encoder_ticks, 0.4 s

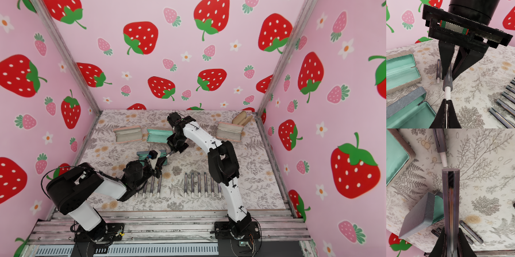R joints 36 124 111 -65 -13 77, 361 -6 104, 3 30 -95, -66 -71 -25, 14. L joints -41 97 22 64 -1 0, 307 41 110, 75 -63 -19, -64 -76 1, 3. Camera -148 -78 893, 65 -3 -76, -2 -100 3
2455,3460,3310,1306,1901,2926,14,1578,3147,2293,2781,2041,2048,3

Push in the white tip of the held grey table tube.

2456,3461,3310,1306,1897,2924,0,1583,3203,2349,2777,2050,2050,3
